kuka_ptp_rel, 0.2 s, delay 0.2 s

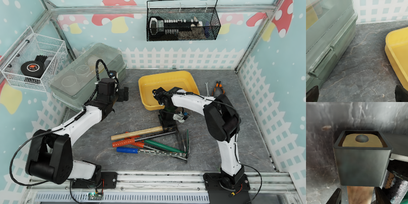R joints 41 121 89 -61 -15 115, 266 -22 29, -20 15 -97, -95 -27 15, 40. L joints -16 80 49 -1 -12 -4, 411 230 173, 84 -2 -54, -4 -100 -3, 94. Camera -123 35 829, 57 0 -82, 1 -100 0

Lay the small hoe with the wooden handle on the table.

R: PTP_REL {A1 -0.01, A2 0.02, A3 -0.16, A4 0.14, A5 0.00, A6 -0.01}
R: GRIP(38.9)
